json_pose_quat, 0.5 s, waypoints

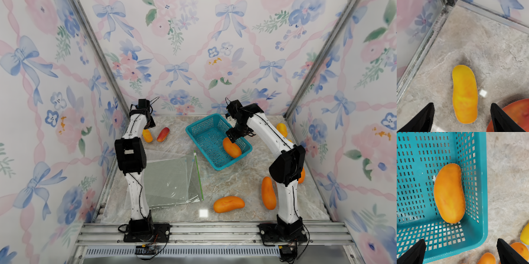R 426 -143 181, 27 -11 -96, 44 -87 22, 84. L 558 412 113, 43 32 -84, 48 -87 -9, 69. Camera -113 73 882, 63 0 -78, 0 -100 0
{"right": {"position": [0.426, -0.143, 0.181], "rotation": [0.085, 0.960, 0.240, 0.117], "gripper": 0.084}, "left": {"position": [0.558, 0.412, 0.113], "rotation": [0.111, -0.932, -0.226, -0.259], "gripper": 0.069}}

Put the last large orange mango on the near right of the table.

{"right": {"position": [0.429, -0.113, 0.168], "rotation": [0.102, 0.954, 0.257, 0.114]}, "left": {"rotation": [0.112, -0.933, -0.226, -0.258], "gripper": 0.070}}
